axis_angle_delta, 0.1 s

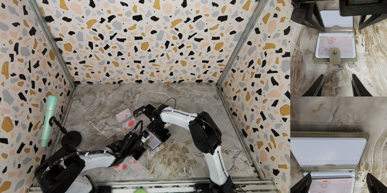R 293 -46 29, -3 -4 -100, -75 -66 5, 90. L 221 52 53, 45 -53 -72, -76 -65 1, 44. Camera -129 60 893, 65 -3 -76, -3 -100 2

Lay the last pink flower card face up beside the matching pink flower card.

right position: 0.8 0.9 0.5; rotation: 0.72 -0.69 -0.02 2.1; gripper: 9.2
left position: 0.4 -0.5 0.9; rotation: -0.54 -0.77 0.34 2.6; gripper: 4.5
